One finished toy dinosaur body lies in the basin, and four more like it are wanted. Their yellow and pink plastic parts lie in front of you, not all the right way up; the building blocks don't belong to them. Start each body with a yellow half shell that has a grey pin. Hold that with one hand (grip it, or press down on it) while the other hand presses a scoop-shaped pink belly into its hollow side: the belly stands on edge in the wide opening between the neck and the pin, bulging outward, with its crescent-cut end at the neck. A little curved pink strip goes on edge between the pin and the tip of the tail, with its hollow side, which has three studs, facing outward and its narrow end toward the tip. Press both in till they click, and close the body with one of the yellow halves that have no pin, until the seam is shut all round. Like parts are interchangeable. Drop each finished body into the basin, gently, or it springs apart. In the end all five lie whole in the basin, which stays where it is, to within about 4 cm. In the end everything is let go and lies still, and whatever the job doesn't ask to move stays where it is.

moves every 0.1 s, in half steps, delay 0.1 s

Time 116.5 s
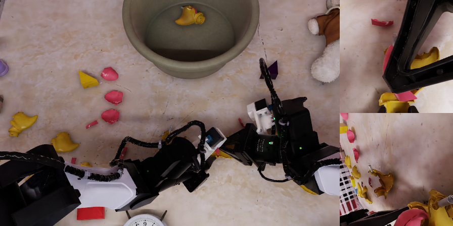C567 R521696313423558526553582477006 L515704309564565540555497417022

R500492508508502492500
R500490508507502494500
R500490508507502496500
R500490508506500499500
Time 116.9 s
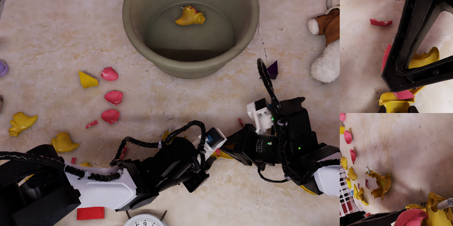C567 R521696313425560527556580478006 L515704309565565540555497416022

R498490507
R498492507
R499494504
R499496502
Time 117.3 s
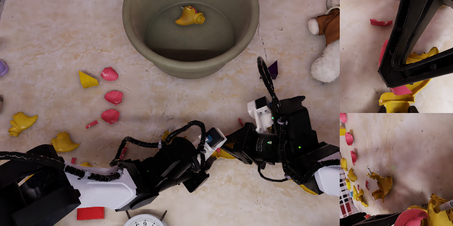C567 R521695314425560528556580479006 L515704309565565540555497416022

R499496502
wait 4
R500502500496500499500
R500504500493500498500
R502508500491500498500
R503516495491500498500
R504524493491500498500
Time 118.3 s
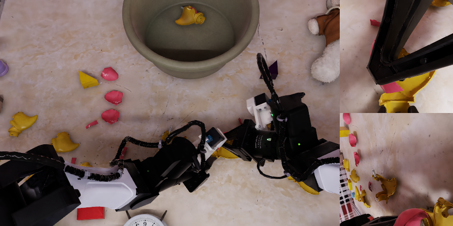C567 R520694316425560528556580480006 L515704309565565540555497416022

R504530491491500498500
R504532493491500498500
R504532493494500500500
R505532495
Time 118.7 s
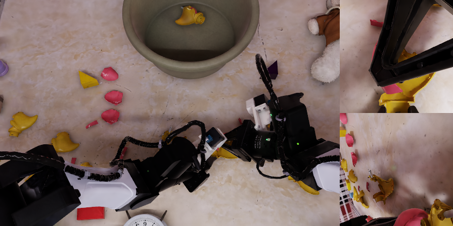C567 R520695316425560528557580479006 L515704309565565540555497416022

R504532493
R514544482488502495500
R523554476483506488500
R530562470479508483500 L503500495
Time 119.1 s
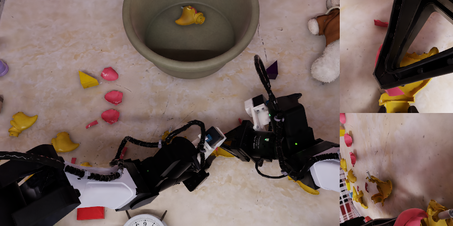C567 R520697316425560527556580479006 L515704309564565542556498417022

R536572464474510480500 L503500495
R532566465475508482500 L503498497
R529560468478506485500
R528556470478506485500
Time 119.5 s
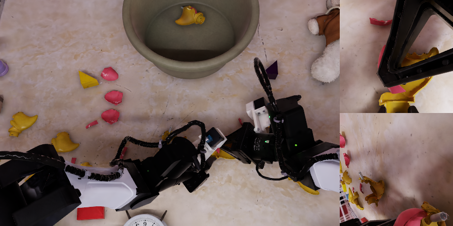C567 R521699315427563527558578477006 L515705309565565539555497416022

R528554470480508486500
R526552471480506486500 L499498502
R526552471480506486500 L499498502
R524546473481506488500 L499498504
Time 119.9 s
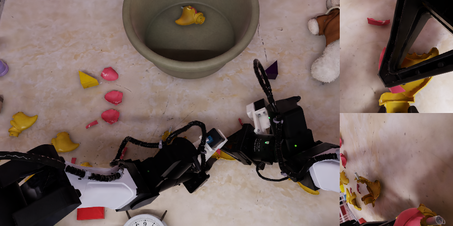C567 R522700314427564526559577476006 L516705308565565539554496416022

R521540476483506488500 L497498505
R521538476483506488500 L497498505
R521538476483506488500 L497498505
R521538476484506487500 L499496504
R521538476484506487500 L499498504
R521538476484506487500 L499498504
R521538476484506487500 L499498504
R521538476483506488500 L499498504
R521538476483506488500 L499496504
R521538476484506487500 L499498504
R521538476484506487500 L499498504
R521538476484506487500 L499498504
R521538476484506487500 L499498504
R521538476484506487500 L499498504
R521538476483506488500 L499498504
R521538476483506488500 L499498504
R521538476484506487500 L499498502
R521538476484506487500 L499498502
R513526484490504492500 L499498502
R506512492495502497500 L499498502
R503506497498500499500
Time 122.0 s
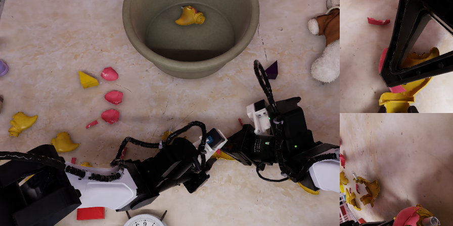C567 R522701314427563526559577476006 L515705308565565539554497416022

R500502498500500500500
R501504498
R501506496
R502506493
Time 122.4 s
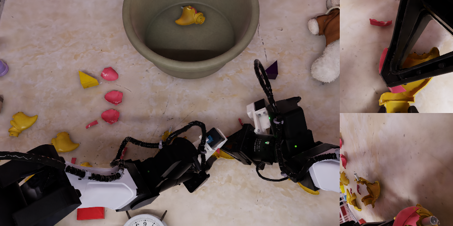C567 R522700315427563527558578477005 L515704309565565540555497416022

R502506493
R502506493
R502506493
R502506493
R502506493
R502506493
R502506493
R501506496
R501504496
R501504496
R501504496
R501504496
R501504496
R501504498
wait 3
R501502498498500499514
R501502498498500499510
R500500500500500500505
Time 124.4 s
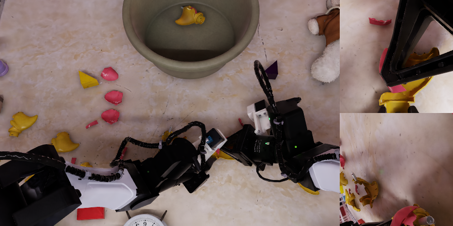C567 R522701314428564527559577475014 L515705308565565540555497416022

R494494501
R494494501
R496494501
R510486483494496500500
R524478463485494498500
R540458471493492496500
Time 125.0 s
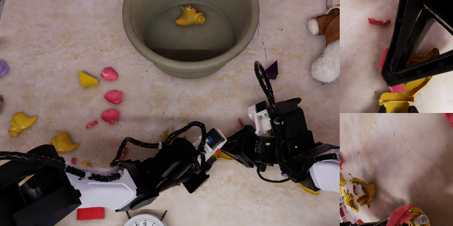C567 R523701313429565526560576474017 L516704308566565539554496416022

R552442487501492496500 L494502510
R556446509522480482500 L481514515502492508500
R556456525540468469500 L468532514498488515500
R553474532553454456500 L457548509495486522500
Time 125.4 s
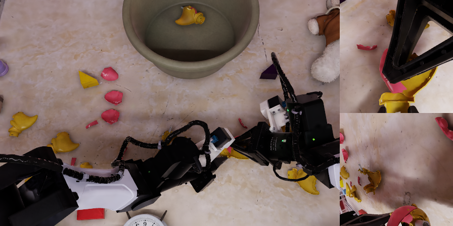C567 R529693313429566524563575481017 L521698307574556537549494413022

R553480538563446447500 L454554507494486524500
R544482545570436443500 L461552500491492523500
R527472557575424446500 L484538479491504515500
R520470565576418448500 L500526475492508508500
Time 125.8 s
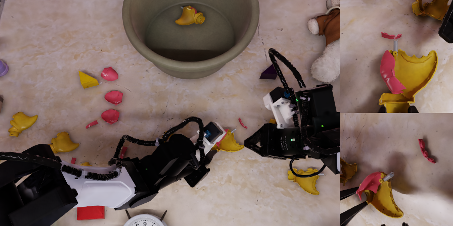C567 R538694314441578521581557512016 L515702312565562545558498418022

R519472567576414448500 L505516478495508503500
R514472573574412450500 L508510483496508501500
R508472581573412453500 L507508488496506499500
R503486578563422464500 L508506490498506499500
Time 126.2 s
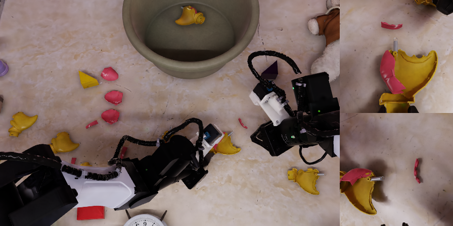C567 R542695319454586520577528557016 L514703311563564543558498418022

R497500569554430470500 L506504490
R493504553541452481500 L507502494
R487498549533470494500 L505502495
R484480550529484501500 L503502497
